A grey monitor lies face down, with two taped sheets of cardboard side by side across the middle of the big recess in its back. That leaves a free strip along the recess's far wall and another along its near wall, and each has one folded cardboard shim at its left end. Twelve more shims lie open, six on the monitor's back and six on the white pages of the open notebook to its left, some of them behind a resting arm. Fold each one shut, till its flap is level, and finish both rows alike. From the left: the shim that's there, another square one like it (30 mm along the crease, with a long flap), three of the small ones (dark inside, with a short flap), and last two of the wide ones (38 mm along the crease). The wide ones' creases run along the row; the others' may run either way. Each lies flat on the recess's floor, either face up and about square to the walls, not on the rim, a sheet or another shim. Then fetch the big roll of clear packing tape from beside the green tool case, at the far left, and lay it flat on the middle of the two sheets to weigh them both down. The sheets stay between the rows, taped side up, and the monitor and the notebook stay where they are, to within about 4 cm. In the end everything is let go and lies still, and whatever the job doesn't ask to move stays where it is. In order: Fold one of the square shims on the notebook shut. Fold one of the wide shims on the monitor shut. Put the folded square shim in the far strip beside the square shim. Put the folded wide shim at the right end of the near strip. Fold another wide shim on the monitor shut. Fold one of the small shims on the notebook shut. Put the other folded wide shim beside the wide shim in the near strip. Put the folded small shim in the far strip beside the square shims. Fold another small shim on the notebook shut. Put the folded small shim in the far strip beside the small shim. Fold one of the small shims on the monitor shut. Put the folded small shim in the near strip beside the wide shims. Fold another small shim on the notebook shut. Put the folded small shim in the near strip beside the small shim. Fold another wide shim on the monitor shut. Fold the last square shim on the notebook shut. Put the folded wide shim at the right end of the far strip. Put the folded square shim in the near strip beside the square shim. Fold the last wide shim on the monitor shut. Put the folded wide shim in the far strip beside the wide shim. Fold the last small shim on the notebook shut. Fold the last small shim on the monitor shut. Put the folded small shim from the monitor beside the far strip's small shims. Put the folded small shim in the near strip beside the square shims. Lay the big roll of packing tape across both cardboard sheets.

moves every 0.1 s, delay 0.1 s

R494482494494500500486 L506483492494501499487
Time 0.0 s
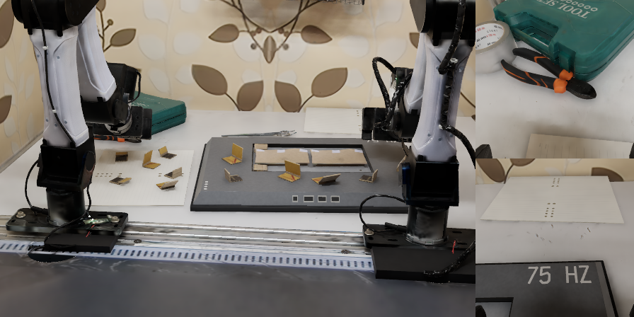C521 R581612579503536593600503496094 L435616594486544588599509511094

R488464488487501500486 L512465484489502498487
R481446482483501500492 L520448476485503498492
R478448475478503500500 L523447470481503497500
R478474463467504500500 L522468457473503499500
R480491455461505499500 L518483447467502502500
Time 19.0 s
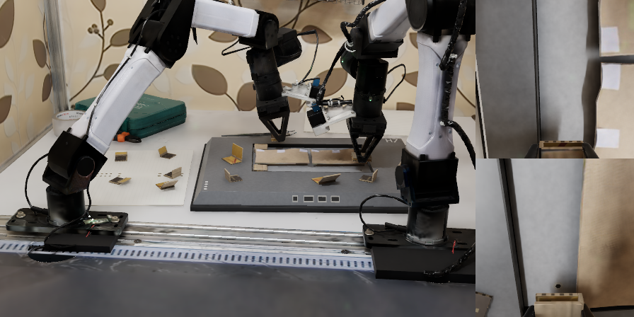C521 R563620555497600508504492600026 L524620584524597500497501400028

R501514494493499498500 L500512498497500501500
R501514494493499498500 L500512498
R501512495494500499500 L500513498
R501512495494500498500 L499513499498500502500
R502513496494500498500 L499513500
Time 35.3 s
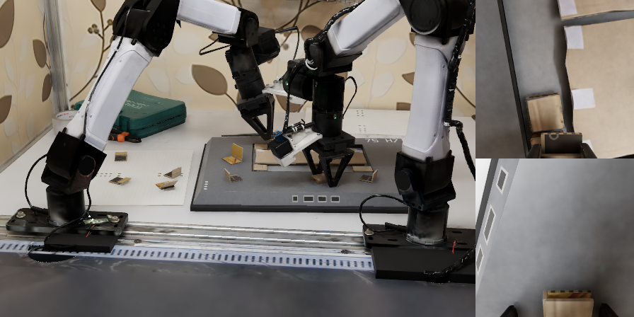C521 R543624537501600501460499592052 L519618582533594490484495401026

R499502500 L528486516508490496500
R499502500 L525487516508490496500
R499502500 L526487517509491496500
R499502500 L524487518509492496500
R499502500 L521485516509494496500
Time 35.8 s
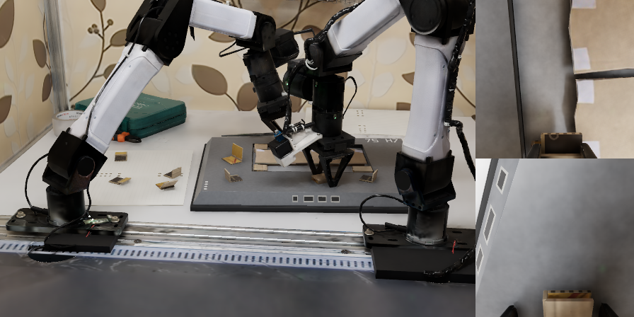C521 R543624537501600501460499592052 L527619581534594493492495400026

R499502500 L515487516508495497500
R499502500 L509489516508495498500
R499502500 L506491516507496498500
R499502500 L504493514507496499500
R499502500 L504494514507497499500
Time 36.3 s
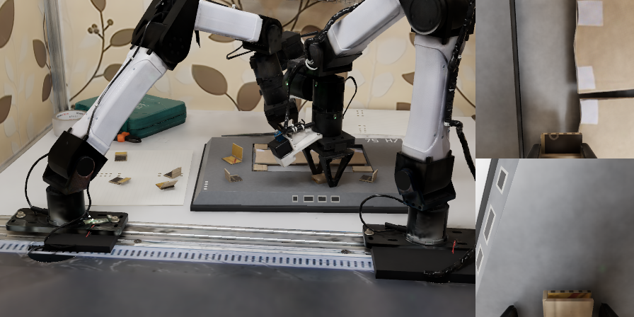C521 R543624537501600501460499592052 L530621581533594493494495400026

R499502500 L504493514507497499500
R499502500 L504492514507497499500
R499502500 L505491514507497499500
R499502500 L505489514507497498500
L505487514507498498500
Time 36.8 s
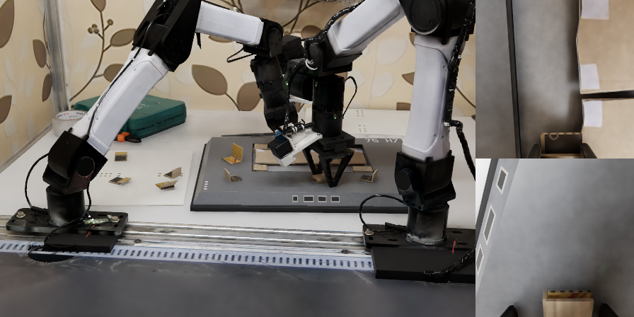C521 R543624537501600501460499592052 L530623581532595493495494400026

R499502500 L505487514507498498500
R499502500 L505487513507498498500
R499502500 L504491509505498498500
R499502500 L503494506504499498500
R499502500 L503494504502499498500
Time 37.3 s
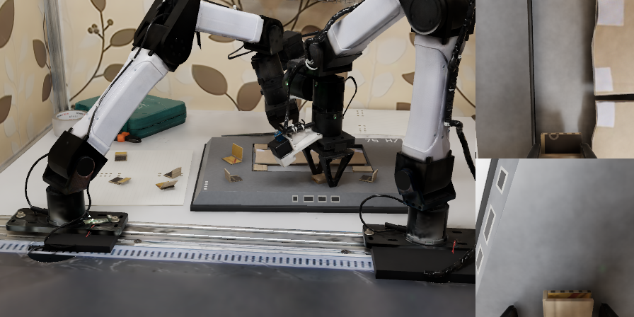C521 R543624537501600501460499592052 L531621584532595498497499400026

R499502500 L502495502
R499502500 L501495500
R499502500 L501495500
R499502500 L500495499
R500502500 L500496499
R499502500 L500496499
R499502500 L500496499
R499502500 L500496499
R499502500 L500496499
R499502500 L500496499
R500502500 L500497499
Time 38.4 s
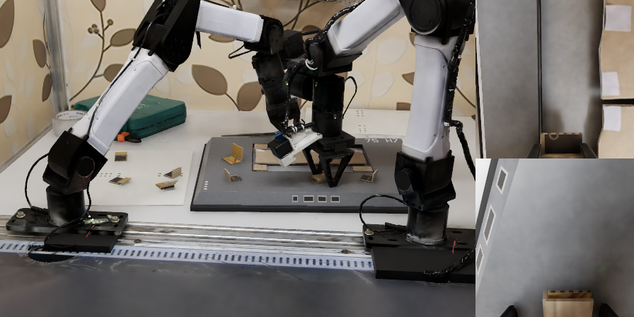C521 R543624537501600501460499592052 L531621585533594500498501400026

R499502500
R499502500
R499502500 L500502499
R499502500 L500502498
R499502500 L500502498
R499502500 L500507497498501501500
R499502500 L500512496497501501500
R499502500 L499513496497501501500
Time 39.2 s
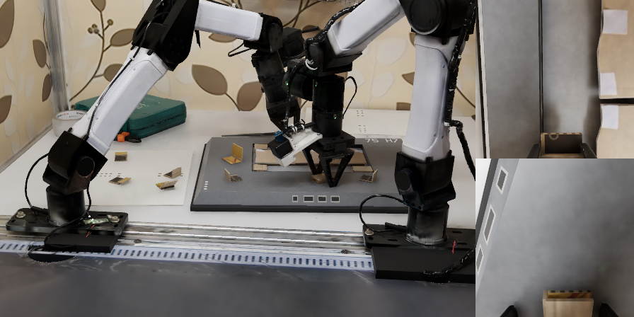C521 R543624537501600501460499592052 L531620585534594500497501400026

R499502500 L499516496496501502500
R499502500 L499519496496501503500
R499502500 L499520497497501503500
R499502500 L498523498497500504500
R499502500 L498526498496500504500
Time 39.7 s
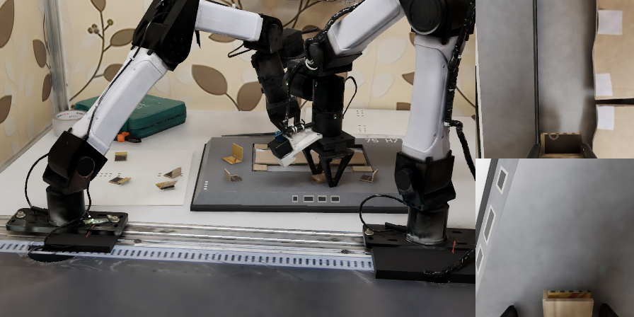C521 R543624537501600501460499592052 L531620584534594498497499400026

R499502500 L496526498497500505500
L494526498497500506500
R499502500 L494525498497500506500
R499502500 L494525498497500506500
R499502500 L494525498497500506500
R499502500 L494525498497500506500
R499502500 L494525498497500506500
R499502500 L495521498498500505500
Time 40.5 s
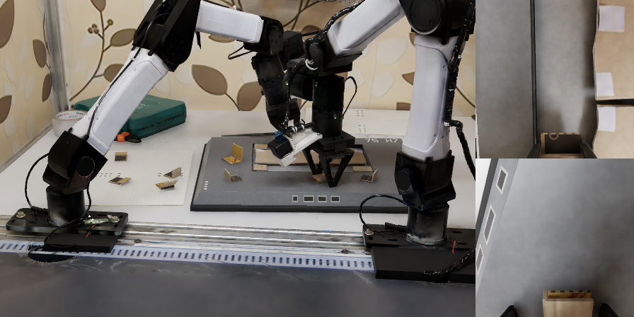C521 R543624537501600501460499592052 L531622583533594497497498400026

R500502500 L496512499499500503500
R499502500 L499502501
R499502500 L499502501
R499499500500500501471 L499502501501500501504
R499497500500500501471 L499501501
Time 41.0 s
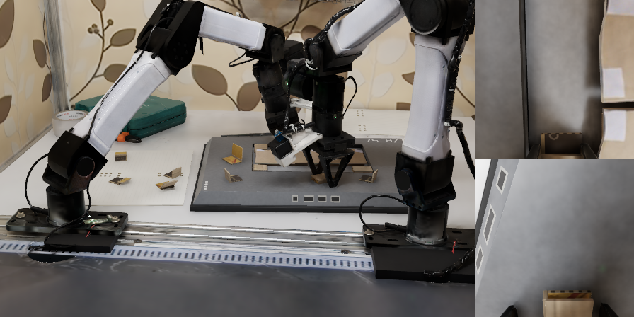C521 R543624537501600501460499592046 L530626583530595495497496400026

R499497500500500501485 L499495501501500500500
R500497499 L500489502502500499500
R500492499 L501474503505500497500
R500488499 L502460504507500494500
R500486500 L503453505508500493500
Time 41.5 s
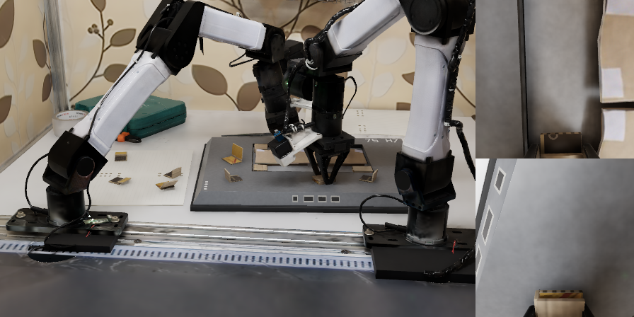C521 R543624537501600501460499592026 L530626583530595496497496400029

R502480509502506502500 L490452504507500495500
R505475518504513504500 L476456504506499497500
R509476526506518506500 L463466501505499500520
R512479532506521507500 L455474503504499502520
R512484533506521507500 L453477506505498502512
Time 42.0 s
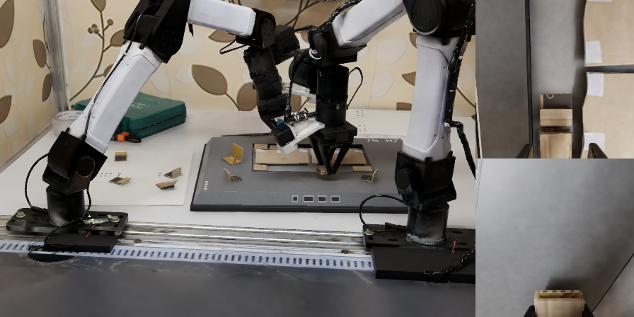C521 R545620541500600503471497596026 L523618582530596499498500400043

R510487534506521508500 L456478507506499501500
R508491536507520509500 L457479505506499501500
R507494537506520509500 L460478506507500500500
R504504526502514505500 L460479507507500500500
R502511515498508502500 L459480508507500500500
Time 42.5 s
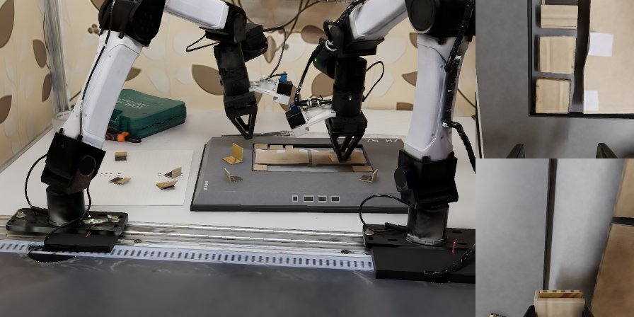C521 R552618551497600509497491600026 L504617583522598500501500400049

R498509507497504501500 L459482508507500501500
R498503506499502502500 L458483507507500501500
R496497507501501503500 L458484506507500501500
R496495507502501503500 L458485506507500502500
R496495507502501503500 L458485506508500502500
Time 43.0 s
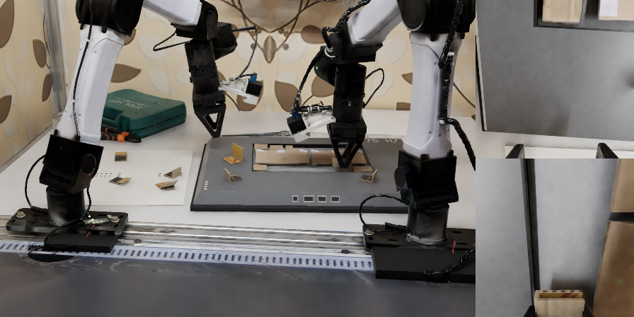C521 R553622552499600506502494600026 L487616584517599503504502400049

R496495507502501503500 L458486506508500502500
R497495507502501503500 L458488505507500502500
R498496505 L458488506507500502500
R499498503 L458489506507500502500
L457490505507501503500
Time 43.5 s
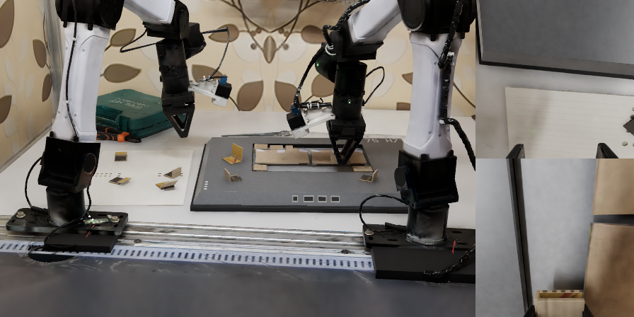C521 R553621554496600507503493600026 L469617585511599505507505400049

L457491505507501503500
L457492506508501503500
L458494505508501503500
L458495505507501504500
L473493506507501502500
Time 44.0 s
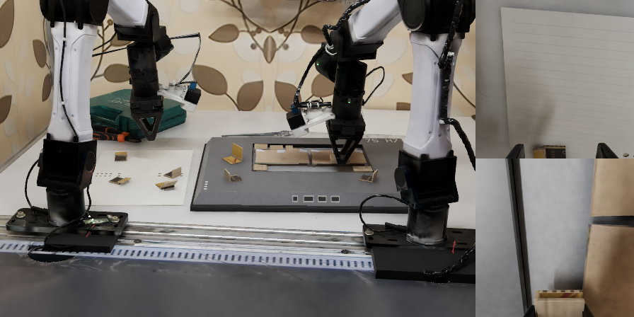C521 R552621554496600507503493600026 L451619586505600508509507401049

L476494507507501502500
L478495505507501502500
L476495505507501502500
L481493505506501501500
L486494506506501501500
